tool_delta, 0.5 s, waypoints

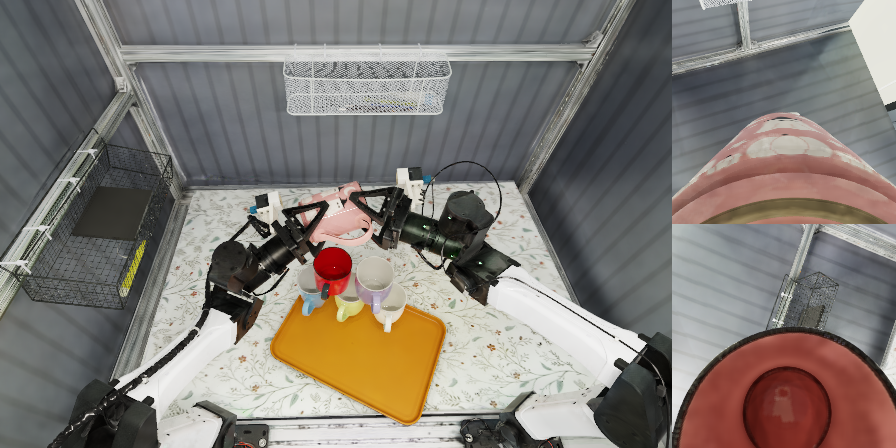R 39 500 437, -91 -4 41, 10 95 31, 97. L -24 514 431, 79 -26 56, -10 -95 -31, 87. Camera 882, -1 78 63, 100 1 0

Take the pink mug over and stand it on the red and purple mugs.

R499502517499500499500 L500501500500500500459
